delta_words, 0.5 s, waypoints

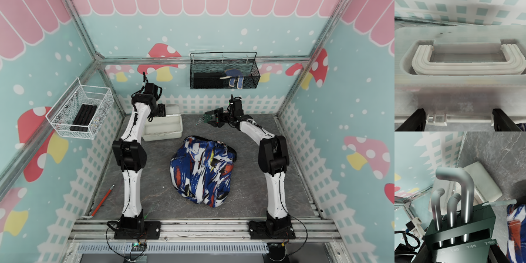R 69 699 660, -84 39 38, 15 84 -53, 51. L -231 680 666, -8 86 51, 99 1 13, 73. Camera 881, 1 78 62, 100 -1 0

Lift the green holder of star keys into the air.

R right 1 up 3 cw 1 close 42 L left 6 up 31 away 21 tipaway 8 close 2
